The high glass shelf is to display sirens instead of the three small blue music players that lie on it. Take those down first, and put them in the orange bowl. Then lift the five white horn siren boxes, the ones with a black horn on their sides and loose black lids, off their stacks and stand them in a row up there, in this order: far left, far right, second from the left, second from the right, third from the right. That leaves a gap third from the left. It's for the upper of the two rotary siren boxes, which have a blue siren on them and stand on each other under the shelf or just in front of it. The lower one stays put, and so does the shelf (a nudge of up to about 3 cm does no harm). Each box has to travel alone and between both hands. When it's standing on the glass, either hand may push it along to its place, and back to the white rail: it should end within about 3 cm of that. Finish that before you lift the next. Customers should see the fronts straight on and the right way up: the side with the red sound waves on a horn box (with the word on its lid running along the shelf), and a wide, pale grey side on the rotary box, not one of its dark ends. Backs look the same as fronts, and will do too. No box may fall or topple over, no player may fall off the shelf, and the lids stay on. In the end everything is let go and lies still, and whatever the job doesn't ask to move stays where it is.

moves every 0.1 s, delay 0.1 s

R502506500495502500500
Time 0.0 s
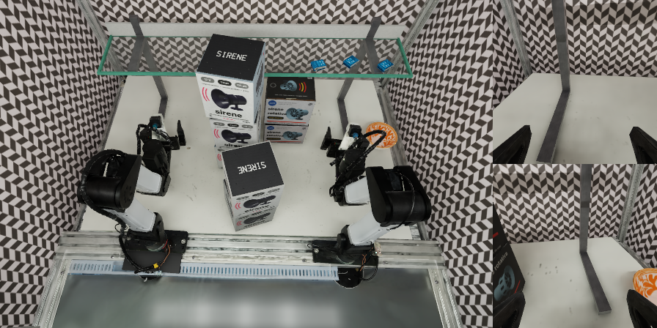C563 R581696383516508598599502484094 L427696392492511599600504508094

R505512499491505501500
R506507501489507501500
R507497503490509502500
R506483505491510503500
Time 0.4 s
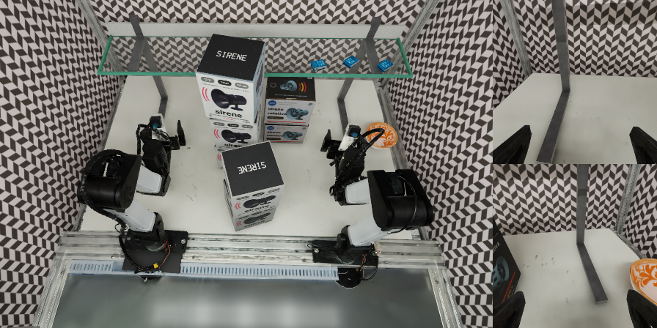C563 R582698383520517597598500480094 L427696392492511599600504508094

R506477505490511504500
R506475502488512504500
R507476500487513504500
R508477496485514504500
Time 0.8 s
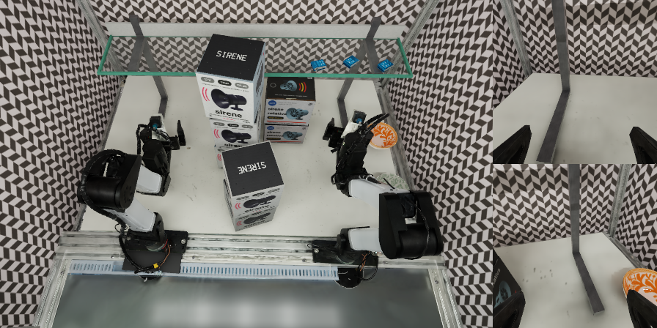C563 R583685386527521594596503471094 L427696392492511599600504508094

R509477493484514504500
R510472490484514504460
R510469487484514504460
R511467484484514504477
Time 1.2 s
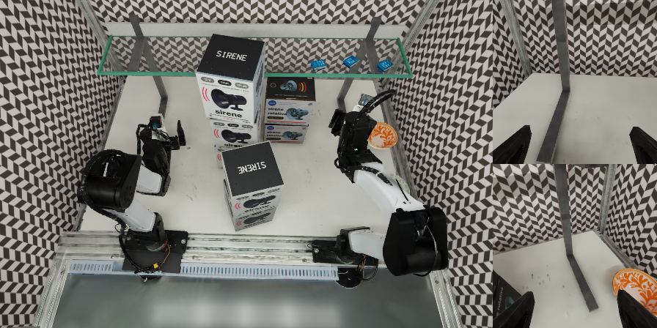C563 R584673387536532588592504460055 L427696392492511599600504508094

R511466482484514504500
R513463483484514504500
R513461486485514504500
R514467493485514503500
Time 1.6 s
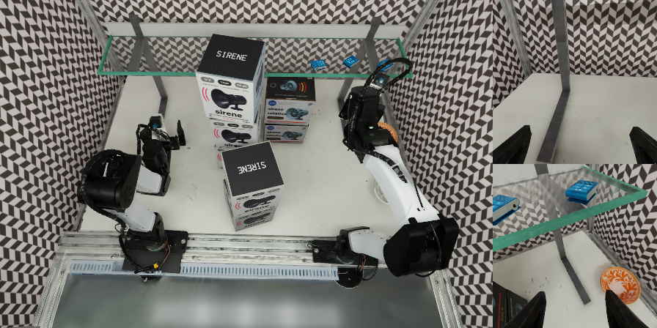C563 R586658386543540581587506451053 L427696392492511599600504508094

R515473497485514503500
R517480506486514503500
R518483513488514503500
R520487519490514502500
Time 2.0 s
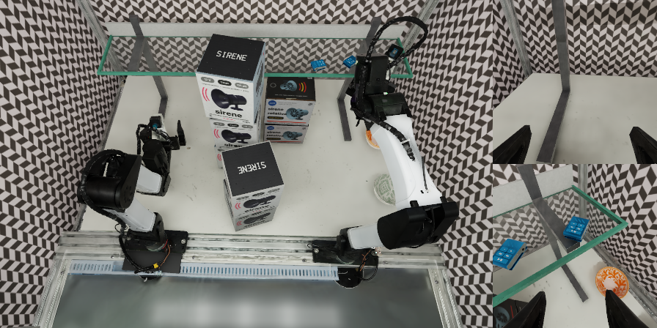C563 R589643391549550571581505441053 L427696392492511599600504508094

R520490523492513501500
R518494520494511501500
R517496517496509500500
R514497510497507500500
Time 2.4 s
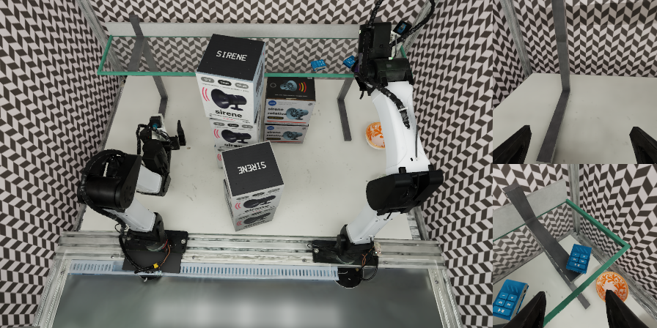C563 R593640401554554564575504434053 L427696392492511599600504508094

R512496508498506499500
R509497503498505499500
R508499499498504499500
R507501496498504499500
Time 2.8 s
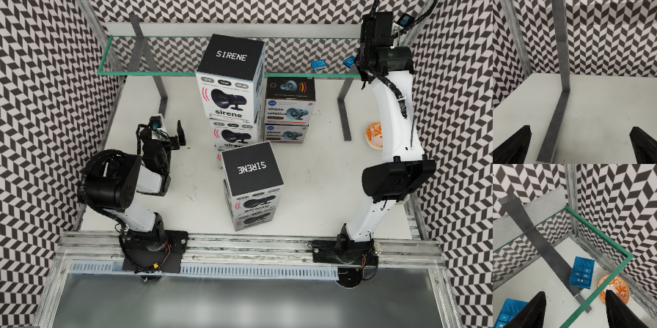C563 R594639404555555563573504432053 L427696392492511599600504508094

R507501496499504499500
R506500497500503499500
R506499498500503499500
R505499498500503499500
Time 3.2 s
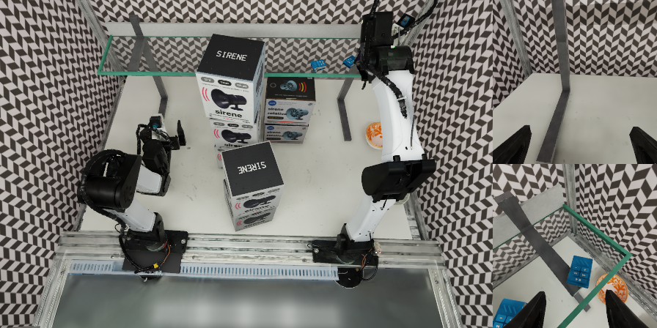C563 R595639403556555562572504431053 L427696392492511599600504508094

R504500498
R502500500
hold
hold
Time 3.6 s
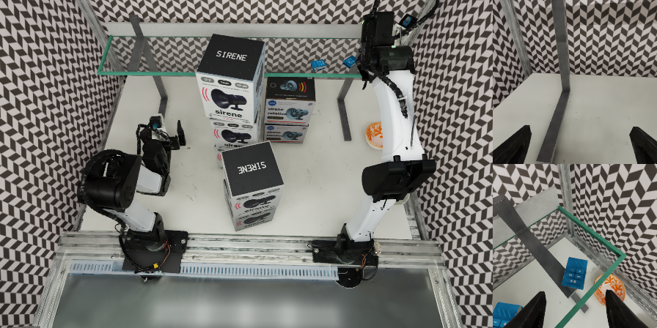C563 R596639403558555561571503430053 L427696392492511599600504508094

hold
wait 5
R502503507501499500500
R505505515503498500500
R511515520502498500500
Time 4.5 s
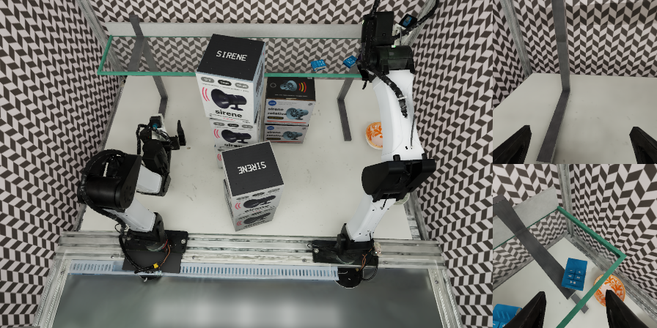C563 R597639404558554561570504429053 L427696392492511599600504508094

R514527523500498500500
R512531521498498500500
R508527519498497500500
R502515514500497500500
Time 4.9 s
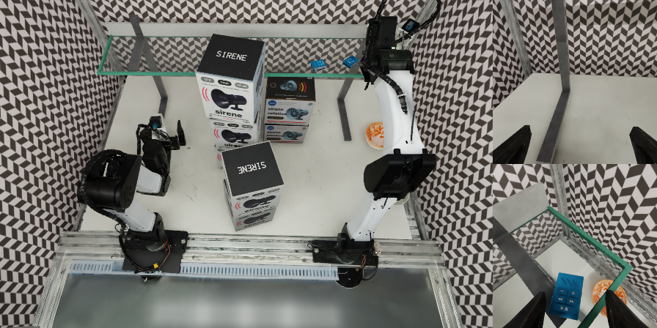C563 R603647408560555558569502427053 L427696392492511599600504508094

R498507510501497501500
R496503507501497501500
R496503506501497501500
R496503506501497501500
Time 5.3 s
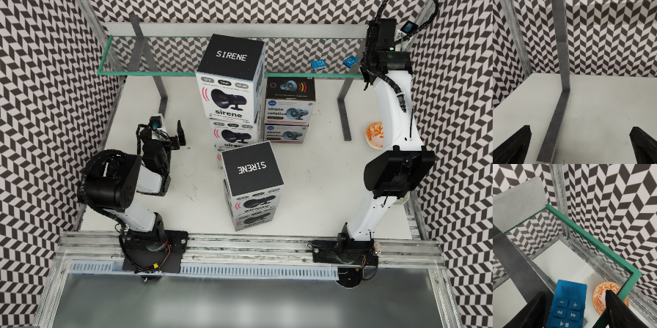C563 R604648409560555558569502427053 L427696392492511599600504508094

R496503505501497501500
R496504504500497501471
R497504502499498500471
R498502501499499500484
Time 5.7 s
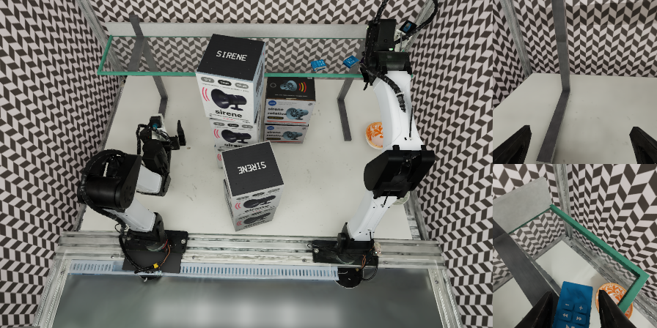C563 R603648410558555560570503429029 L427696392492511599600504508094

R499502500499499500495
R499502500499499500495
hold
R499502499499500500506
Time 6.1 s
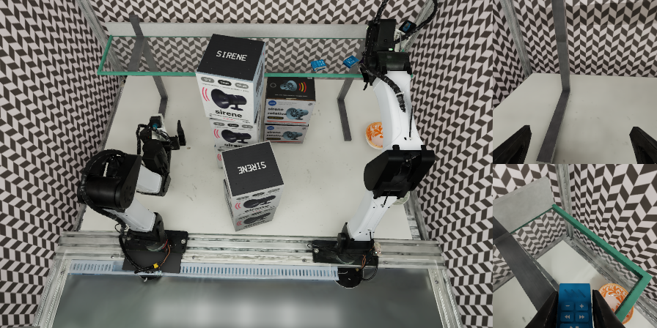C563 R603648411558554560571503429029 L427696392492511599600504508094

R499502499
R499502499
R500502499
R500502498
R500501498
R500502499
R501502498
R501501498
R500501499
R500502499
R500502499
R501501499
R500501499
R500501499
hold
R501501499
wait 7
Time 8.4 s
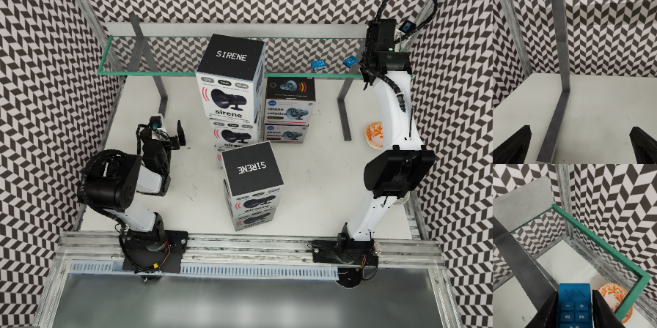C563 R603648410558555560571503429029 L427696392492511599600504508094

hold
R499497495498499500500
R498492490497499501500
R497487488496495502500
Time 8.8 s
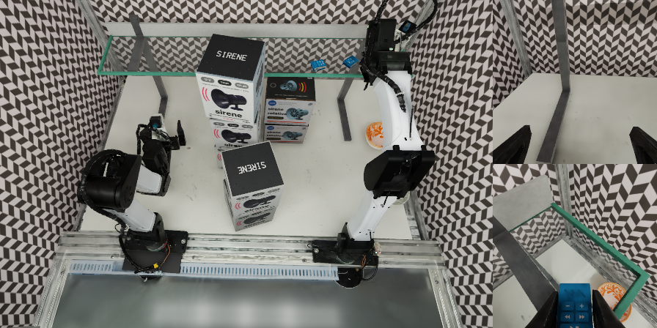C563 R603648409558556559571501429029 L427696392492511599600504508094

R495482490496491503500
R503481486495486505500
R512481481494483506500
R526481472494482507500
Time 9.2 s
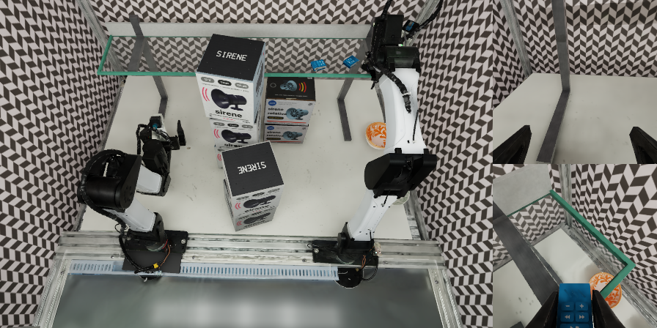C563 R604648404550566556576497435029 L427696392492511599600504508094

R532475465496480508500
R530478460497480507500
R526481461498479505500
R516492466499480503500
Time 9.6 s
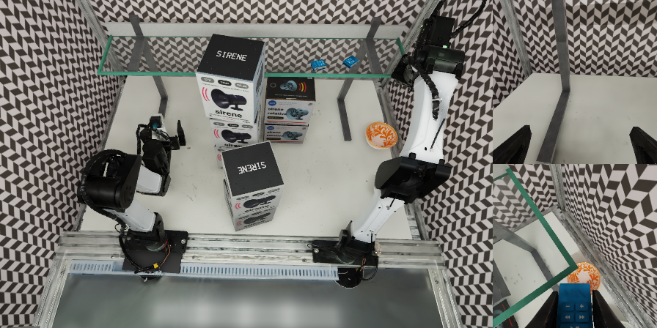C563 R620647391537576553582499443029 L427696392492511599600504508094

R511503469498481502500
R505521471496483502500
R503530474496485502500
R501539478498489501500
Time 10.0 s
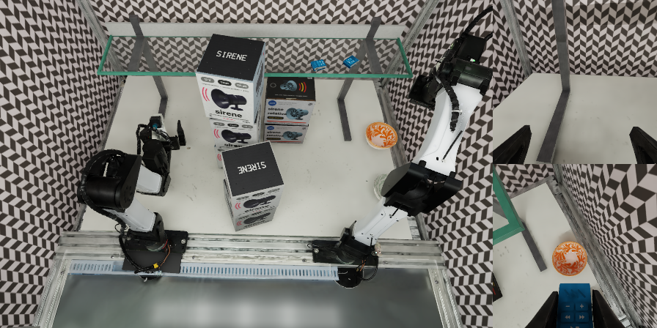C563 R623660377524587543588499453029 L427696392492511599600504508094

R500541485500491500500
R501538497505494498500
R504533509508496496500
R508525528513498494500
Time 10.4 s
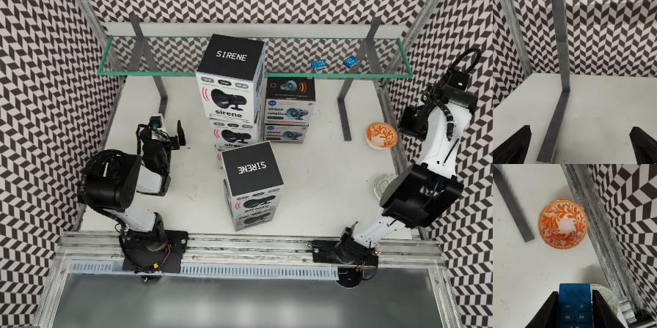C563 R621682368515594531590500456029 L427696392492511599600504508094

R511520542517499492500
R511520552520499491500
R508527556519500492500
R505526550518500492500
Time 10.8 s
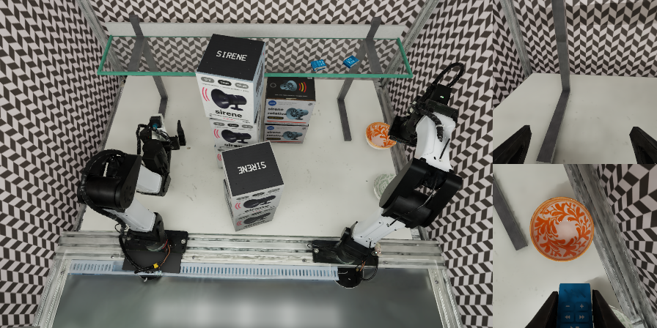C563 R621695375516592536590501457029 L427696392492511599600504508094

R505518544518500492500
R506506535517500493500
R507499530516500493500
R507492525514500494500
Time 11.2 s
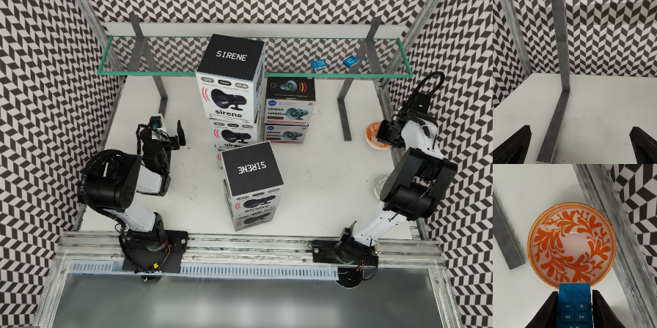C563 R621705381518589541590501457029 L427696392492511599600504508094

R505489521512500495500
R505487519511500495500
R505487516510499495500
R504488515509499496500
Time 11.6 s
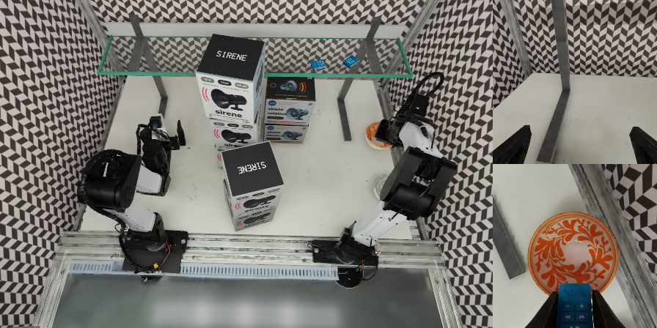C563 R621705383520588543590502456029 L427696392492511599600504508094

R504488514508499496500
R504488513508499496500
R503489511506499497500
R502491507505499497500
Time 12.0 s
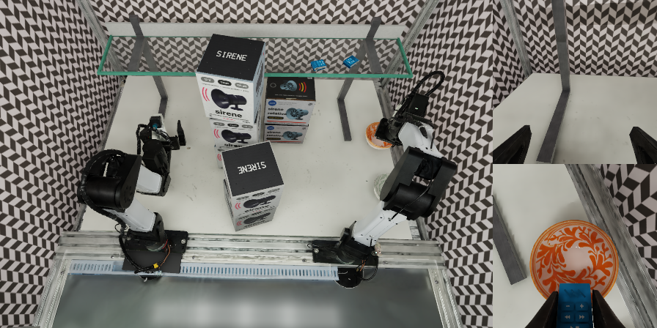C563 R622704385521586547590502456029 L427696392492511599600504508094

R502492504503500498500
R501494502
R500495500
R500495500
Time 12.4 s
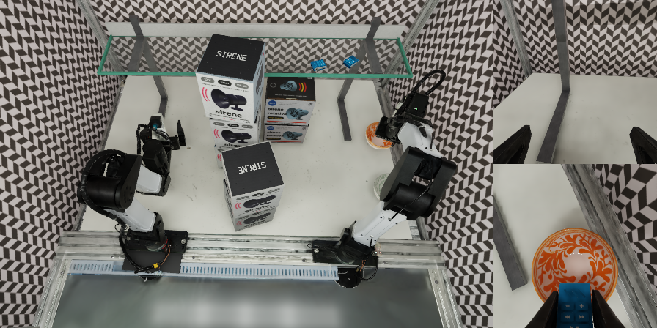C563 R622704386522584549590502457029 L427696392492511599600504508094

R500496500
R500498500
hold
hold
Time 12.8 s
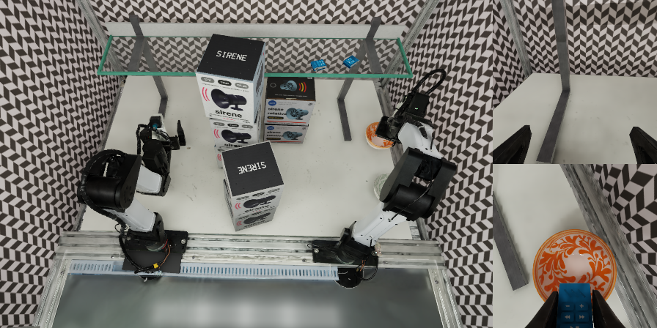C563 R622703386523584550590501457029 L427696392492511599600504508094

hold
R503502506501500500500
R506505513
R510511522502500499500
R514518530
R513524528
R510525523502500499500
R506530514502500500500
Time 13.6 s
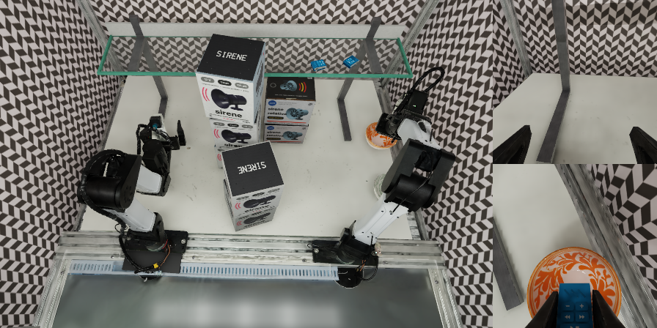C563 R625708393523583550590501457029 L427696392492511599600504508094

R504536508501500500500
R501542501498500501500
R499544496495500502500
R499532498496500502500
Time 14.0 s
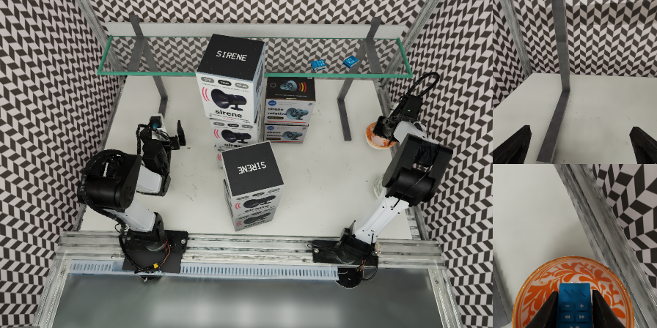C563 R626715394523583551590501457029 L427696392492511599600504508094

R500520500
R500515500499500501514
R499515499498500501512
R499516498498500501507
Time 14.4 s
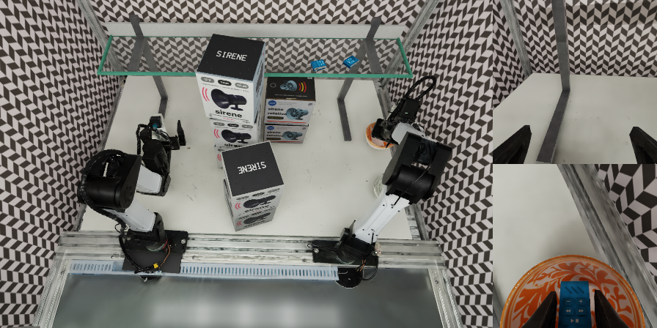C563 R626717395524582551590501457036 L427696392492511599600504508094

R499516497497500502500
R499515497497500502500
R499511498
R499505499
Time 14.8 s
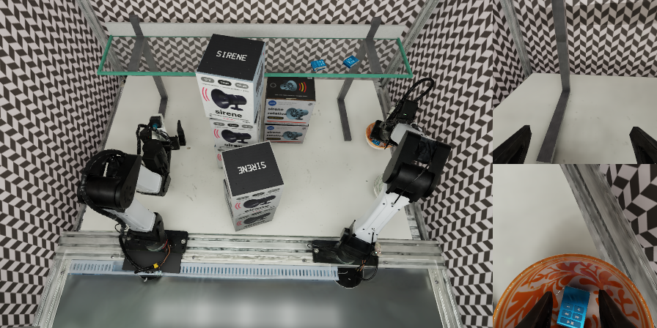C563 R626720394523584550590501457040 L427696392492511599600504508094

hold
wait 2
R498495495498500501500
R496489491495500502500
R496472494497499501500
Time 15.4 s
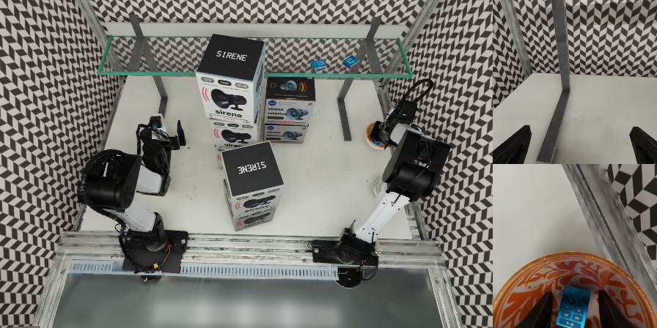C563 R626721393522585548590501457040 L427696392492511599600504508094

R498453500500498500500
R495443501505494500500
R490440498507490500500
R480443483508485502500
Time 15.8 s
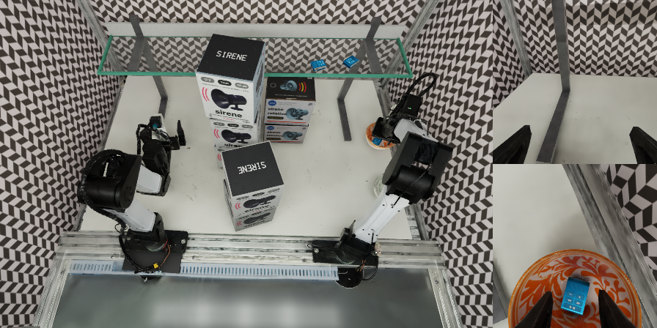C563 R624711393520585549591502459040 L427696392492511599600504508094

R472445472508481503500
R467441463510478504500
R463438459511476504500
R460434469512474504500
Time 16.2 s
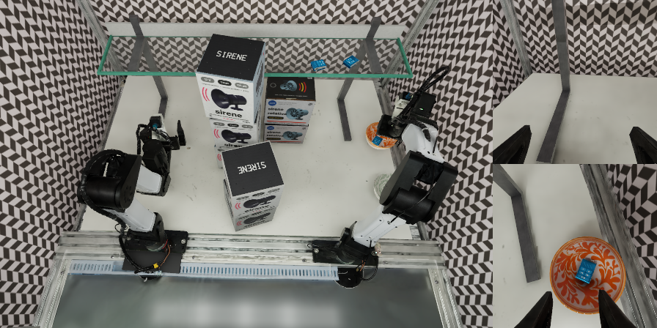C563 R618696386511580559596506473040 L427696392492511599600504508094

R456432478512473503500
R454429490512472503524
R454422498514471502524
R453416506515471501514
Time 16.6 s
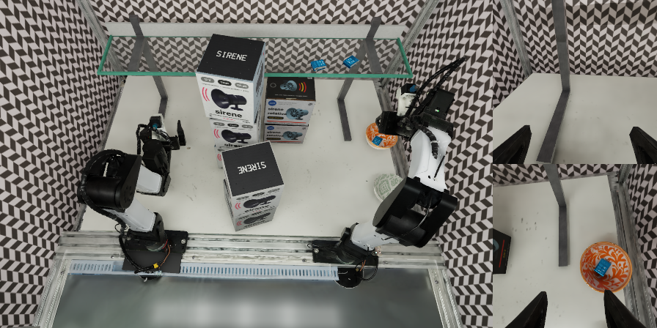C563 R608674382493571570600509500063 L427696392492511599600504508094

R450416509516470501500
R449425514515470501500
R452439518513471502500
R456460524509473503500
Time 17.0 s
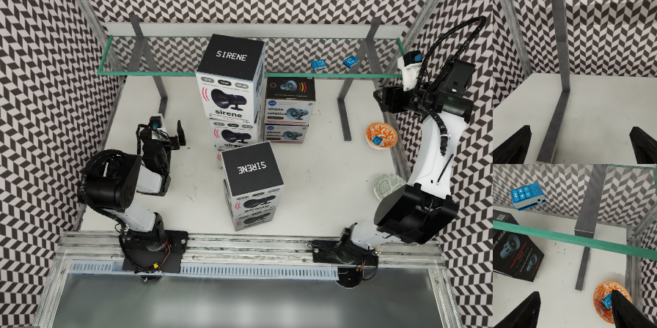C563 R595648390475557578596503528064 L427696392492511599600504508094

R458469528508473503500
R462479530507476503500
R465484529507478503500
R472489522505483503500
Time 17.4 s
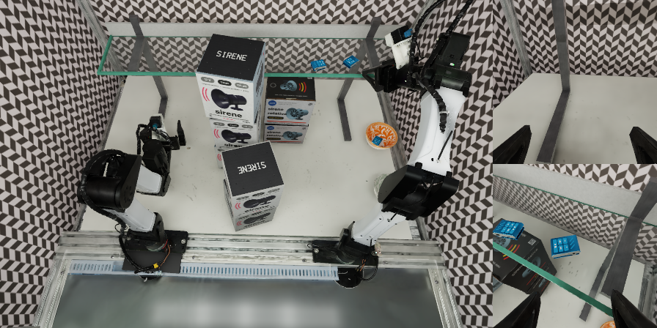C563 R586642402457551574587502549064 L427696392492511599600504508094

R477490516504486502500
R485490506503491502500
R489490498503494501500
R491491494502495501500
